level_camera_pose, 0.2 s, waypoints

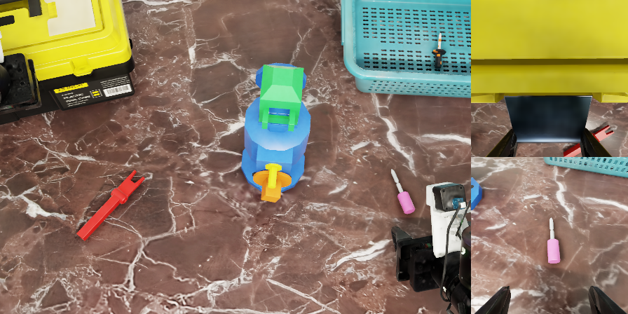R 258 802 240, -14 65 75, 98 0 19, 75. L -327 706 401, -6 97 25, 97 0 24, 60. Camera 857, -1 91 41, 100 1 0
R564701310486565575598500519075 L418677350494597525597500524060

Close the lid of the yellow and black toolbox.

R564700310486565575598500518076 L418678351490591540597500524054
